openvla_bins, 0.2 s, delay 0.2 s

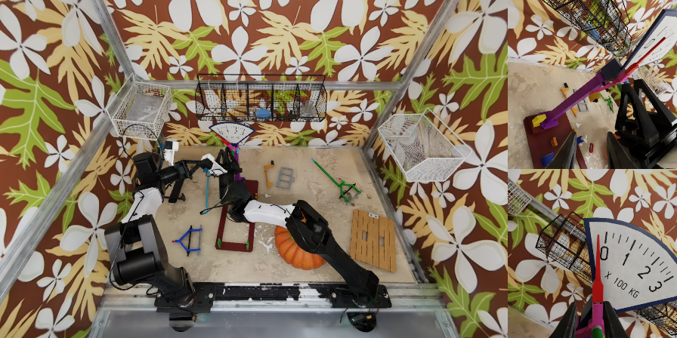R -107 -65 791, -9 -94 33, 82 -26 -51, 25. L -213 -20 805, 79 -37 49, 50 -7 -86, 29. Camera 881, 0 -63 -78

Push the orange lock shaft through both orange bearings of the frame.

141 120 111 125 134 127 71 134 129 108 125 104 130 78
